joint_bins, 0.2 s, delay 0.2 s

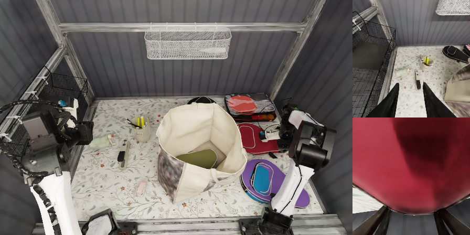R joints -24 122 91 -54 15 -100, 372 -511 26, -3 -26 -96, 97 -24 4, 76. L joints 23 55 80 -57 20 13, 264 357 359, 86 0 -52, 0 -100 0, 45. Camera -137 53 865, 64 -2 -77, -2 -100 0

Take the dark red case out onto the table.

128 128 128 128 128 128 99 128 128 128 128 128 128 123
